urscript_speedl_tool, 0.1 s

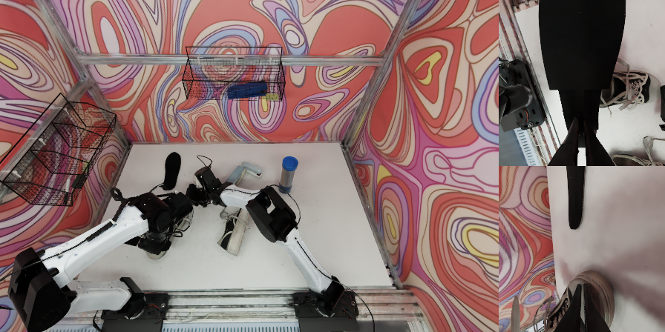R -271 833 496, -83 55 12, 56 83 6, 2. L -304 736 280, -36 93 9, 26 1 96, 7. Camera 873, 0 78 63, 100 0 0

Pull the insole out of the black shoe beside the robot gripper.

speedl(in_tool([0.000, 0.000, 0.000, 0.00, 0.00, 0.00]), a=5) # right
rq_move(248) # right
speedl(in_tool([0.000, 0.000, 0.000, 0.00, 0.00, 0.00]), a=5) # left
rq_move(255) # left
